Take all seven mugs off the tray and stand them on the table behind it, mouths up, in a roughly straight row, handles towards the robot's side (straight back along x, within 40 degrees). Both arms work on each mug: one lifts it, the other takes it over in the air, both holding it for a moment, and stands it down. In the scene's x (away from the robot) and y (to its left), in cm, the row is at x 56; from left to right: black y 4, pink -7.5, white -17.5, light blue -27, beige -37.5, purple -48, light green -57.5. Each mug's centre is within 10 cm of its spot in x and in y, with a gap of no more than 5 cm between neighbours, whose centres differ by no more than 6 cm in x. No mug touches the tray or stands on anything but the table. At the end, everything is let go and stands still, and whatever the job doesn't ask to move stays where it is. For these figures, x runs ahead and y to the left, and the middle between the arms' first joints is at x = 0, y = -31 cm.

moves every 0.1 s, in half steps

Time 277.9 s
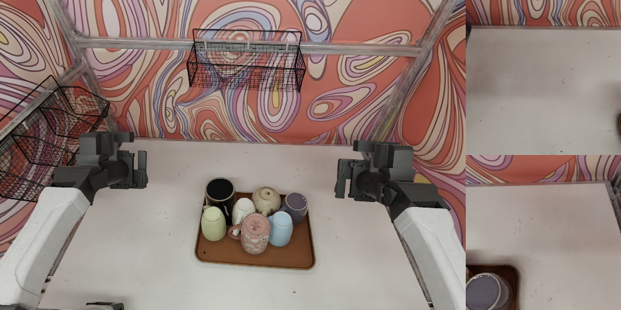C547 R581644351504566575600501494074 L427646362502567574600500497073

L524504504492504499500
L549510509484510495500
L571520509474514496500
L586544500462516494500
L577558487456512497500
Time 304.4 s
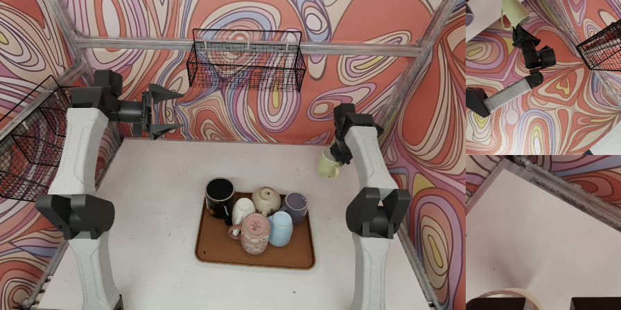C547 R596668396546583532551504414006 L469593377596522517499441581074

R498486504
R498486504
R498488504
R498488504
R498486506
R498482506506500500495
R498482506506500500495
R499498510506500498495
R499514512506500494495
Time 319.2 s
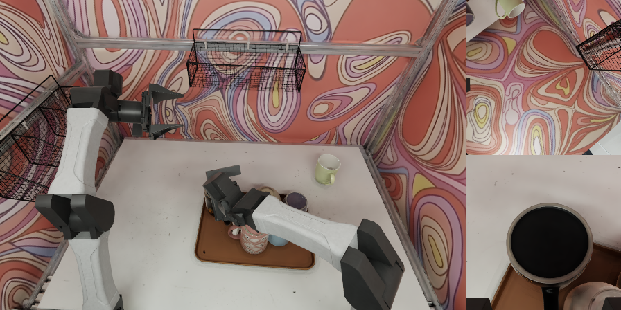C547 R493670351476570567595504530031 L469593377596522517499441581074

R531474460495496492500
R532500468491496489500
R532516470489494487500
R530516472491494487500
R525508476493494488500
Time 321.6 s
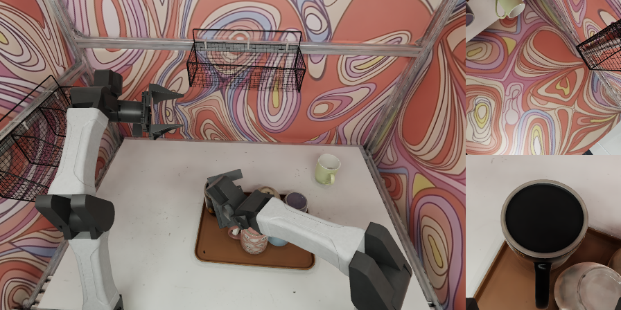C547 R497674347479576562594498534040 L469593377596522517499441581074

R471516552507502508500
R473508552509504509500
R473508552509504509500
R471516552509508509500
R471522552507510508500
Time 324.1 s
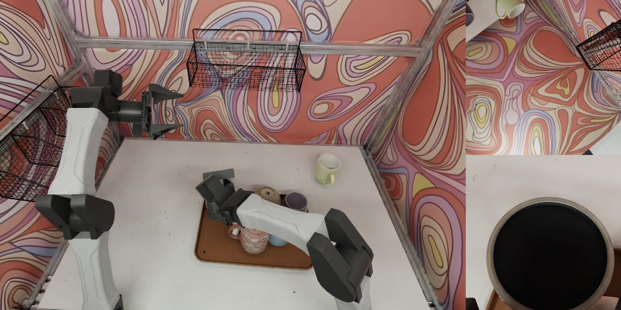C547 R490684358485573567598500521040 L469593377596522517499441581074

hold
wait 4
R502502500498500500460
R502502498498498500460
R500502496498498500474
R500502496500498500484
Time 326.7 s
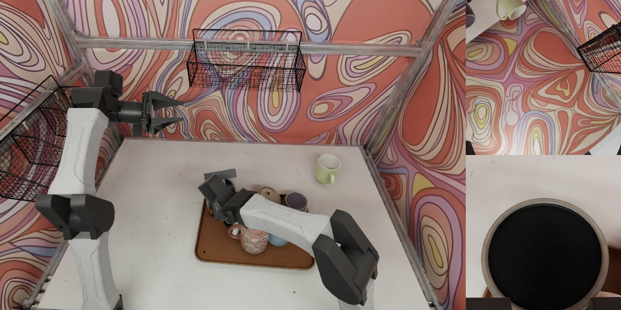C547 R492681357486574566597498523017 L469595377596523517499442581037

R497352516517502509490 L520504493511498509500
R497340518519502513490 L525500490517498511505
R501332516519502513490 L531496490523496515500
R503348516519502513490 L526498494521496513500
R501348518521504515490 L526498496521496511500
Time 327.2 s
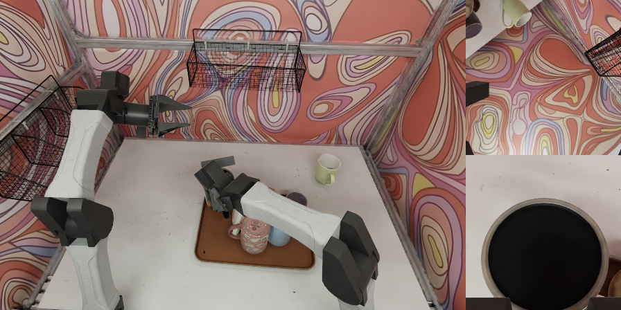C547 R491669357486574566597498524017 L474596375594528518503438579040

R507350520517506521490 L532502496525494514500
R513342519516510527490 L544510495527492520500
R511354521518510527490 L538502496525494516500
R514362523517514539490 L540500495531492516500
R515368521513518551490 L538502496533488518500
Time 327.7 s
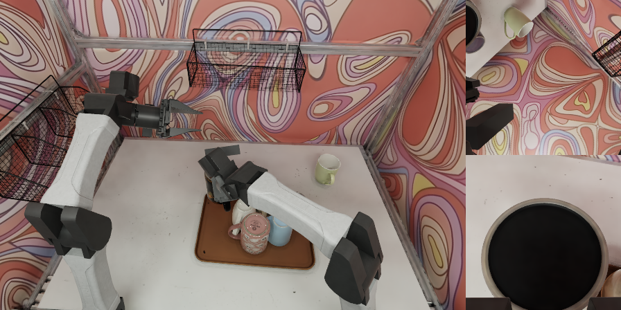C547 R493660359483574565598504521017 L481599372591536522509432572040

R516366523512520563490 L542506493537486520500
R518364525514522569490 L548500493541484517500
R512362527515522573490 L546496493543482515500
R500360530517520575490 L542494497545480513500
R494352528519518579490 L538488500545478511500
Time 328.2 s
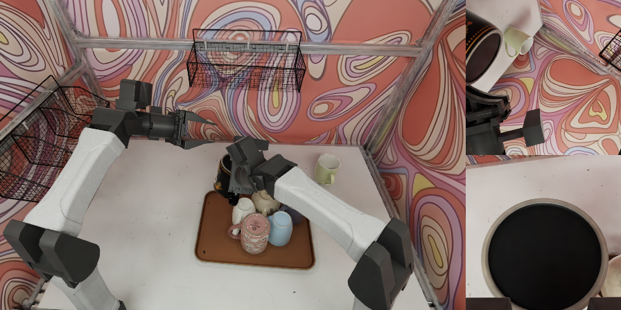C547 R500654361473573563595530505017 L490603365584541534515421559040

R494346526521518581490 L534486502545476509500
R489356523524512565490 L523484509536480504500
R491348523526512566490 L518480507536480502500
R493342520527510570490 L518480503536478500500
R493354516526508560490 L514482503530482498500
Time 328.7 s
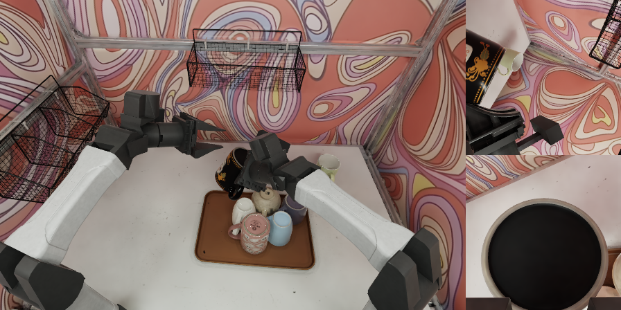C547 R504649361462567564584554494017 L495604362579539548515412546040

R503344516528508562490 L516476495532482494500
R493352516531506552490 L508472505526484494500
R499344510530506560490 L510476497528482494500
R495352512529504550490 L510474501524486492500
R505342508530504558490 L509478491527482490500
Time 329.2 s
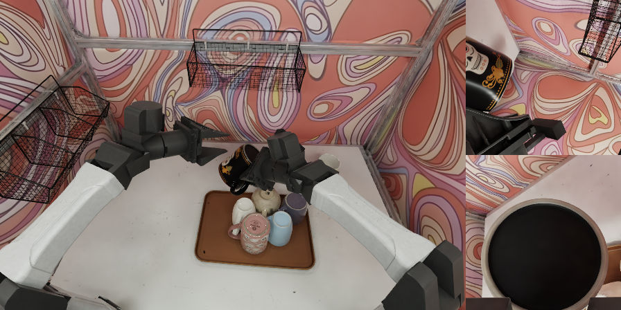C547 R507643361454560566572568488017 L497604358575532558513407535040

R501350510531502550490 L506476498521486491500
R510342501532502558490 L507474490525482490500
R502350502533502548490 L504468498523486490500
R512340493532500556490 L501472488525482488500
R504346496533500548490 L500472496521486489500
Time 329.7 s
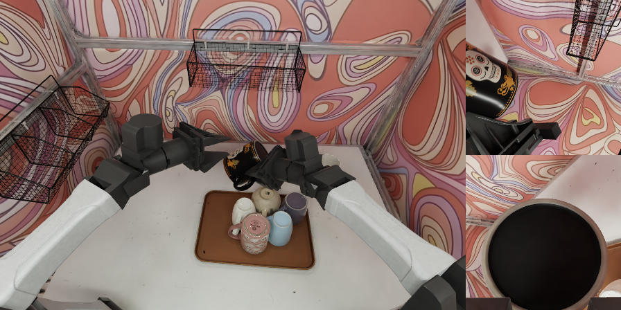C547 R511638361447552567558580483016 L498603355571525566509404526040

R498356498535498542490 L500476500515490489500
R508346493535498548490 L500472496519486487500
R504356494535496544490 L502478496517488489500
R521344481533498552490 L499480482519486487500
R513348485535498544490 L497472492517488487500
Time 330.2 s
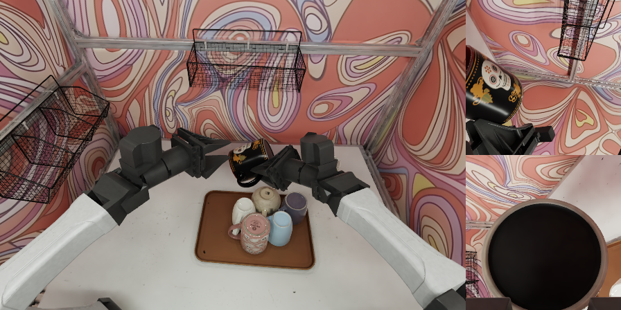C547 R514633359442545568545587481016 L498603352568518571506402519040

R503356486536496536490 L496474498513490487500
R507350482537494542490 L496472496515488485500
R509356479535494542490 L495478492513490487500
R520356471535494544490 L497482486513490487500
R520354469535494542490 L495476490513490485500
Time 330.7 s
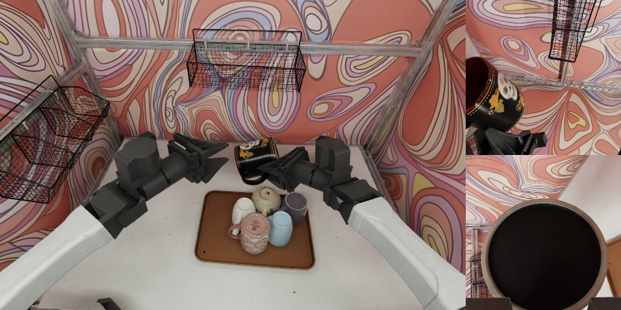C547 R518629357437536569532593480016 L497602349565511575502401514040

R514354467537492540490 L493476492513490485500
R510358467539492538490 L496480494511492487500
R508364469538492534490 L496480496511492487500
R506374472536492528490 L498480496509494489500
R506376474536492526490 L498482496509494489500
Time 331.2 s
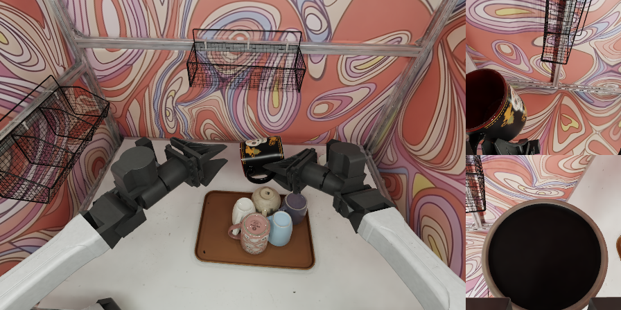C547 R520624354433528569520596480016 L496601348563506577498400509040

R508380473536492524490 L498482494509494489500
R510382471536494524490 L497484492507494490500
R510384469536494524490 L497484492507494490500
R506386472537494520490 L498484496507496490500
R502388476537494518490 L498486500505496490500
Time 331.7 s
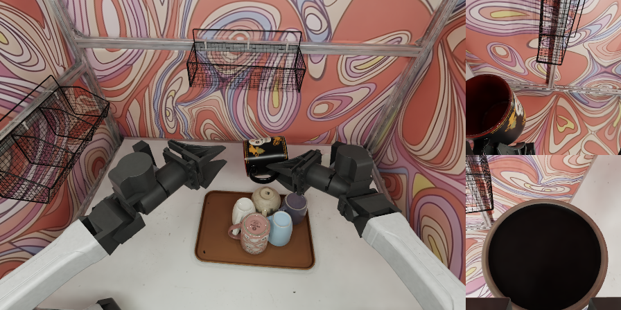C547 R522622352431524568514597480016 L495601346561503579496400507040

R501390480537494516490 L500488502505498492500
R501394482537496514490 L500488502503498492500
R501396482537496514490 L500488500503498492500
R501398482537498512490 L500490500504500494500
R501402484535498512490 L502492500
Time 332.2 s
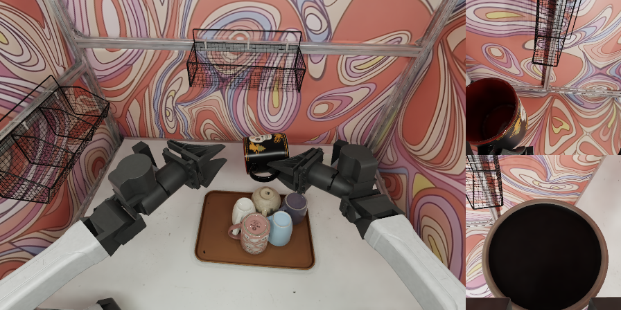C547 R522617351429519568512598485016 L495600347561500580493400505040

R501418490529498508490 L502494500
R500442498522498507490
R500464506514500503490
R501482508508502501490
R500494506
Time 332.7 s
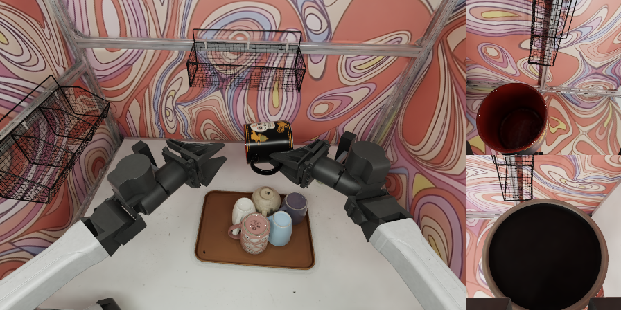C547 R522608349428508569508600497016 L495599347561498580492400504040

R500500506
R500504506 L502504500
R500506506
R500506506
R500506506
R500506506
R500508506
R500508504
R500508504
R500508504
R500508504 L510502527
R500508504 L520500557
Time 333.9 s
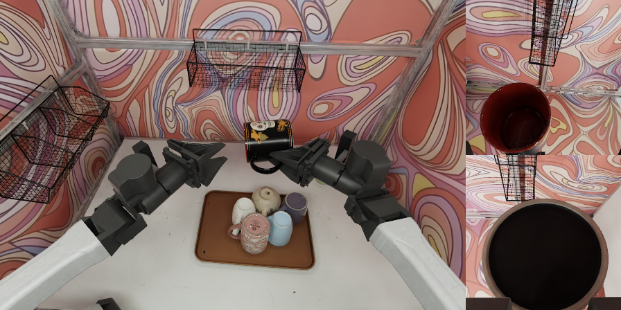C547 R522608350428508569508600497016 L496600348561500579493400505040

R500506502 L531496580500502502500
R500504500 L532480588506502500500
L525458573512504495500
L531444552516504493500
L537444540516504493500
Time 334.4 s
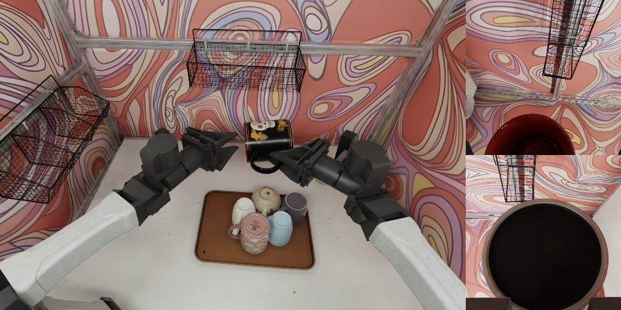C547 R522608350428508569508600497016 L503604363561505579496401509040

L536448530514504493500
L533458522512502495500
L533464512510502497500
L531464508510500497500
R498502496 L532464504510502497500
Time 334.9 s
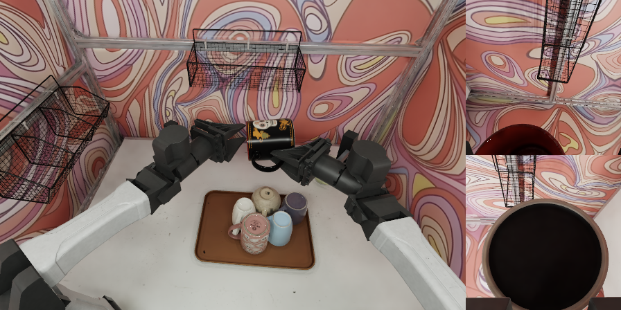C547 R523608351430508571508600497016 L507603369560504580495400508040

R496502494 L532464500510504497500
R495502492 L528464494510504497500
R493502492 L530464492510506495500
R495502492 L533464490510508497500
R495502492 L537464490510508497500
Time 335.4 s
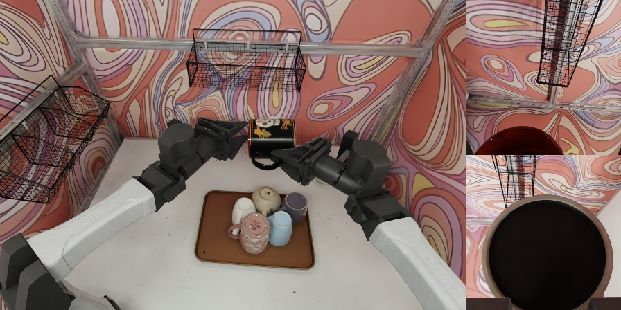C547 R523608351430508571508600497016 L509603371557504582495400508040

R495502492 L533464488510510497500
R495502492 L529464484510510497500
R496502494 L527466480510512497500
R498502496 L527466480510512497500
L527466480510512497500
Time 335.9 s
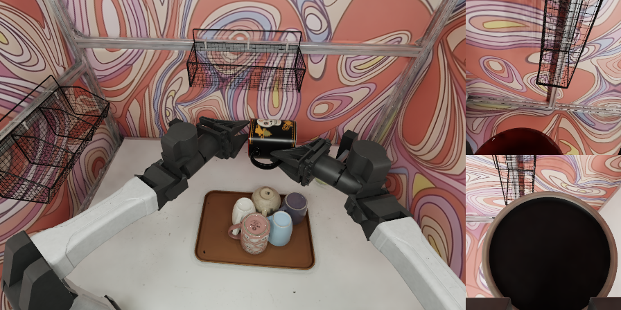C547 R523608351429508570508600497016 L510603371557504582495400508040

L527466480510512497500
R498504498 L525468480510512497500
R496504496 L521470479508510495500
R496506498 L517476479508510495500
R496508500 L515482481506510496500
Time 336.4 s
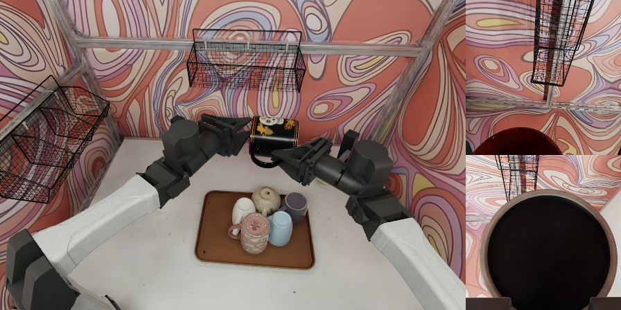C547 R523607350429507570508600498016 L511600371557502582495400506040

R496510500 L513486483506510498500
R496510502 L513486483504508498500
R496510502 L513486483504508498500
R496510502 L511486483504508498500
R496510502 L511490483504508498500
R496510502 L511490485504508498500
R498510502 L511492485504508498500
R498510502 L511492485504508498500
R498510502 L511492485504508498500
R498510502 L511492485504508498500
R496510502 L511490485504508498500
R498510502 L511492485504508498500
R498510502 L511490485504508498500
R498510502 L511492485504508498500
R498510502 L493492480504508498500
R498510502 L472494476504508498500
R496510502 L453496455504508498500
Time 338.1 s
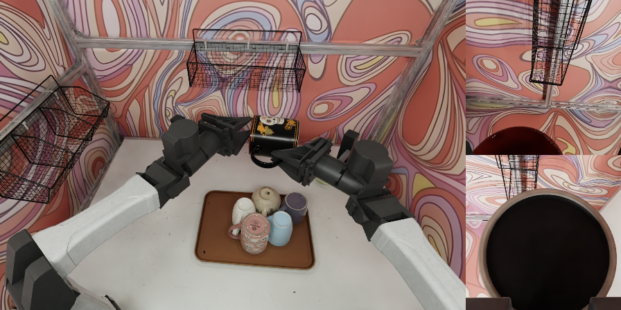C547 R523607350429507570507600498016 L511600371558501581495400505040

R498510502 L432498434502508498500
R500510506 L432498438
R507506512 L431508448
R511502517502508500490 L432530470492486501500
R518504525500514498490 L436534470490484501500
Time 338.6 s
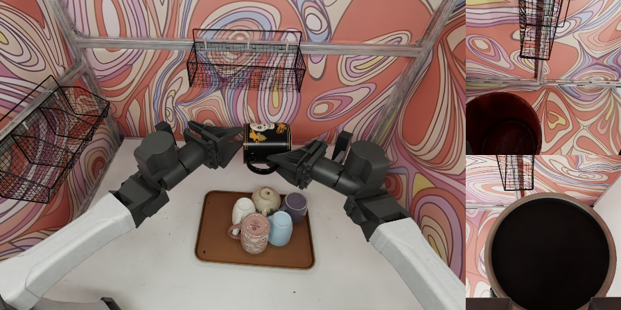C547 R520607347424508565508600497016 L505596355566496575493400500040

R516504523500512500490 L438530476490484501500
R513502521500512500490 L443530486488482501500
R513502521500512500490 L448530497488480501500
R509498509502506500490 L449544511484478503500
R502490494 L452566529480474505500
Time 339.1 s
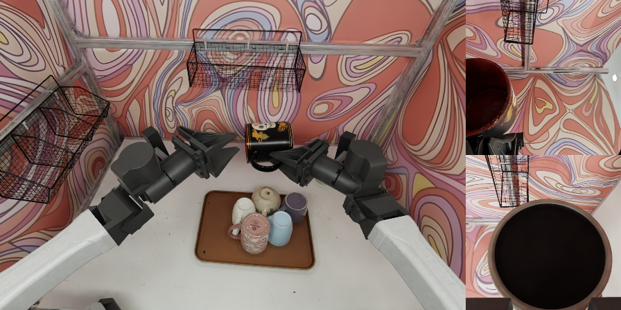C547 R522609352430510571509599494016 L502590344569489571489401496040

R495488486504494502490 L452578537476472508500
R495488484504494502490 L454576535476472508500
R495488486504494502490 L450566533478472507500
R495488486504494502490 L448564533478472507500
R495488486504494502490 L450566539476470508500
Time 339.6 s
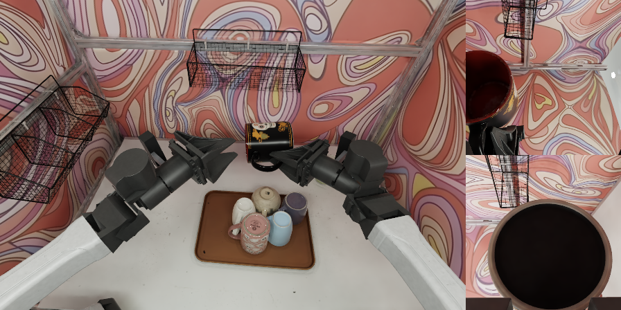C547 R522609352430510571509599494016 L501589340570488570488401495040

R495490488504494502490 L455574547475470510500
R497490488 L459580553475470510500
R497490490 L460582557475470512500
R500490494 L458580557475470510500
R500492496 L458576557475468510500
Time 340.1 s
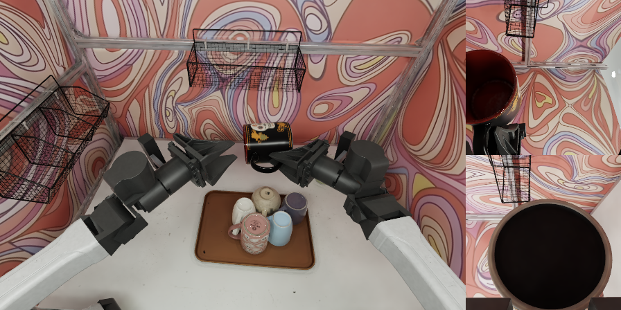C547 R522609350428509569508600495016 L500592340570490571489401497040

R500496500 L461570553477470510500
L467548544482474507500
L474526532490480505500
L483508517496486500500
L491500509500492500500
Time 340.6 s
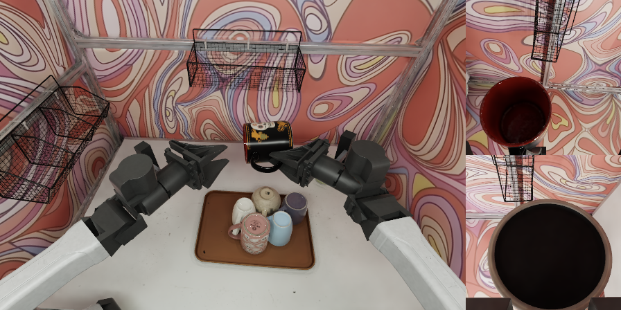C547 R522608350428508569508600497016 L496599346562500579493400505040

L496498502
L500498500
hold
hold
hold
L512498527500504504500
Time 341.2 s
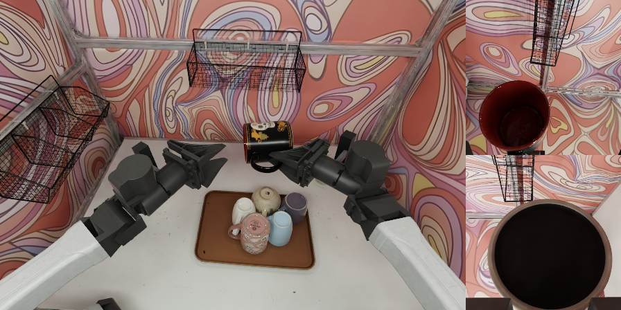C547 R522608350428508569508600497016 L495599346560499580492400505040

L522496555499508508500
L523494553501508508500
L534484556501512508500
L539478552505516510500
L542468563505516510500
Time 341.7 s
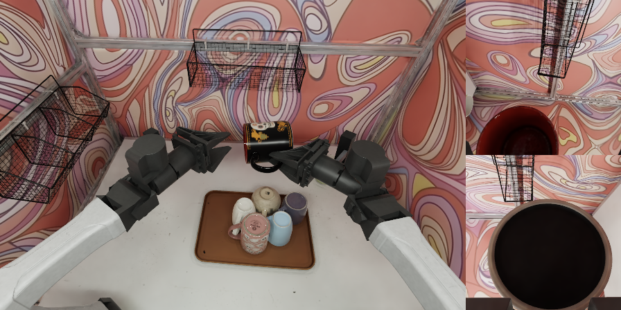C547 R522608350428508569508600497016 L498601360560505580497400509040

L550478557505516510500
L555488539503516508500
L554494525503514508500
L553492513504512506500
L549488507504510504500
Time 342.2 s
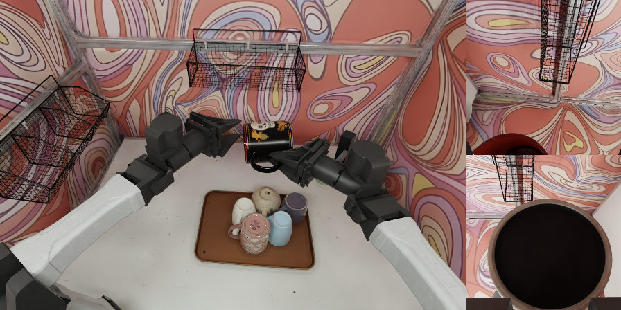C547 R522608350428508569508600497016 L505601369562508578501401510040

L548486499506510502500
L544486499506508502500
L538488502506506502500
L530486504506504502500
L528484506506502500500
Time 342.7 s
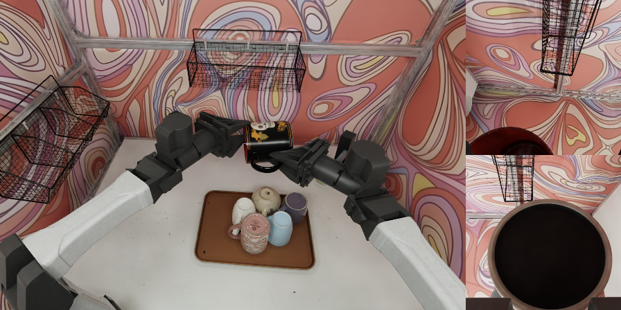C547 R522608350428508569508600497016 L510601369564509576502401511040

L528484506506502500500
L530484506506502500500
L526484506506502500500
L522484505506502500500
L516482505506502500500
